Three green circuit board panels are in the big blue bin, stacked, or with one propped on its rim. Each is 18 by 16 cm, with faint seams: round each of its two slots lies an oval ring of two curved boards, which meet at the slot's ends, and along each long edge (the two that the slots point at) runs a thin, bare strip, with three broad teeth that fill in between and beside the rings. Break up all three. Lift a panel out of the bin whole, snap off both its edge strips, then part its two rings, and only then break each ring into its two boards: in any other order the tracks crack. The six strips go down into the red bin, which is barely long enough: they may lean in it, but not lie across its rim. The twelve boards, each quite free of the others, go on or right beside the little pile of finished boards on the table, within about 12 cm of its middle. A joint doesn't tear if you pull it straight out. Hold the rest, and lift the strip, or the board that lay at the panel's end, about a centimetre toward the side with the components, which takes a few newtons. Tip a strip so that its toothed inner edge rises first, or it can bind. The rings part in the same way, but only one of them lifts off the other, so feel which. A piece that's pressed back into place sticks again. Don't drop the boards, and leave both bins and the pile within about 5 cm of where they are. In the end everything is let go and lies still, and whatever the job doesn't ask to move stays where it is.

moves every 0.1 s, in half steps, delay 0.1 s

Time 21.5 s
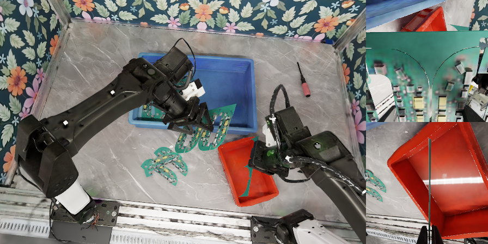C567 R554674289473596510592529472002 L519658308564568465566428481068

R516524486491494489499 L498500500527526487500
R514522486493494491499 L498500500523524487500
R513516488493494493499 L498500502546548477500
R511512489493496493499 L498500500570570464500
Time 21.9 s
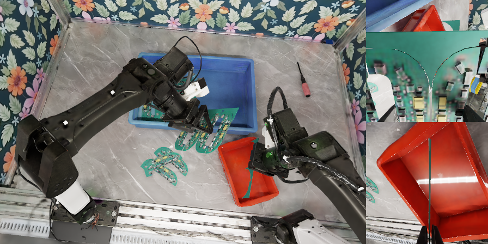C567 R555676288476597509593526473002 L519658308564568465558427463068

R509508491493496495499 L498500502589590453500
R507508489493498495499 L500498502599600448500
R507506489493498495499 L500500502604606445500
R507506489494498497499 L500498502608610443500
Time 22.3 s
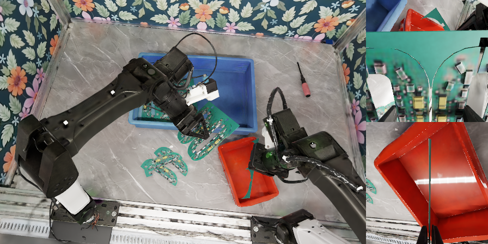C567 R556676289476597509593525473002 L518659307564568465515444419068

R507506489494498497499 L500500502610612443500
R505504491496498496499 L500500502610612443500
R503504492 L500498502580582458500
R503502494 L500500502551550474500
